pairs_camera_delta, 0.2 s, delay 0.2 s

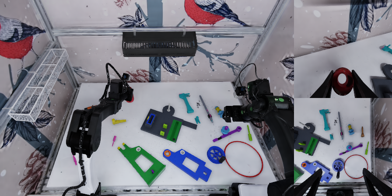R 392 84 755, 0 26 96, 100 0 0, 93. L -108 -49 1002, 27 -33 91, 95 25 -19, 41. Camera 876, 0 -65 -76

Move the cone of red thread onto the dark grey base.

R: position x=-45 y=-50 z=+97 rotation rx=+11.2 ry=-16.5 rz=+12.0 | L: position x=+87 y=-37 z=-69 rotation rx=+0.6 ry=+5.1 rz=+5.6 grip=-7
